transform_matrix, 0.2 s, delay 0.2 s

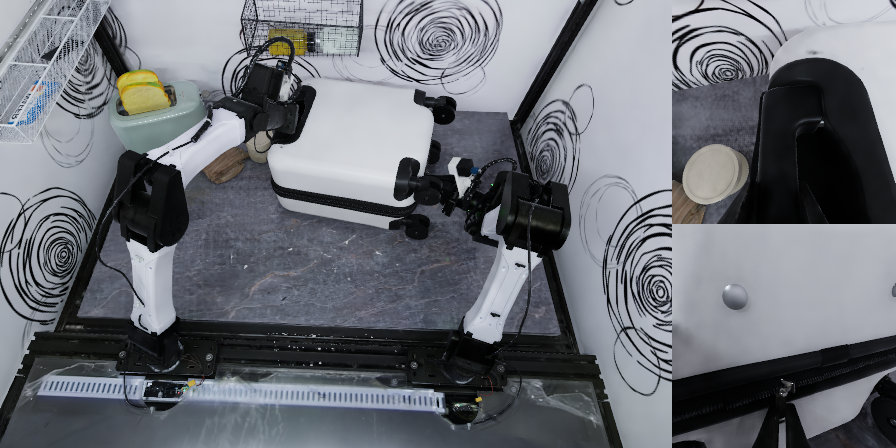R 426 -263 108, 53 85 -5, 85 -53 3, 6. L 545 92 197, 73 -18 -66, -25 -97 0, 30. Camera -176 -43 894, 51 0 -86, 3 -100 2
right matrix: 0.000 0.847 0.532 0.426 0.060 -0.531 0.845 -0.263 0.998 0.032 -0.051 0.108; gripper: 0.006
left matrix: 0.635 -0.247 0.732 0.545 -0.164 -0.969 -0.184 0.092 0.755 -0.003 -0.656 0.197; gripper: 0.030

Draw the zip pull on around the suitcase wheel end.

right matrix: 0.084 0.840 0.537 0.466 0.042 -0.541 0.840 -0.271 0.996 -0.048 -0.081 0.098; gripper: 0.004
left matrix: 0.633 -0.253 0.732 0.544 -0.165 -0.968 -0.191 0.092 0.756 0.001 -0.654 0.195; gripper: 0.025
